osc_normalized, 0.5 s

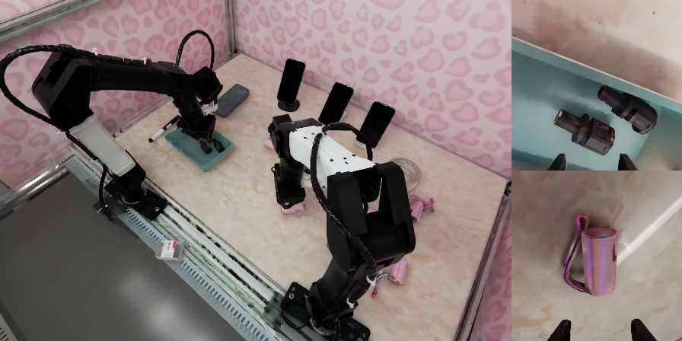R 194 -93 78, -1 -1 -100, -81 -59 1, 40. L 253 238 63, 14 -5 -99, 19 -98 8, 34. Camera -169 -224 733, 49 31 -81, 53 -84 0

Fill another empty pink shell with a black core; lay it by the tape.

[0.000, 0.000, 0.000, 0.000, 0.000, 0.000, 0.14, 0.013, 0.030, 0.020, 0.084, 0.013, -0.550, 0.25]
